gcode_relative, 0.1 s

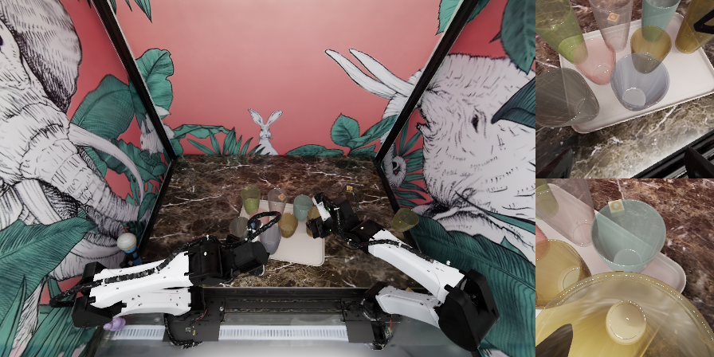R 277 -137 135, 59 29 -75, 44 -90 0, 80. L 142 105 202, 60 -29 -74, -44 -90 0, 89. Camera -127 64 882, 63 -1 -77, 0 -100 1

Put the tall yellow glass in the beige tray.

T1 G91 G1 X0.6 Y-0.5 Z-6.4 A0.1 B-0.1 C-0.3 S73.3
T2 G91 G1 X0.0 Y0.0 Z0.0 A0.0 B0.0 C0.0 S90.6
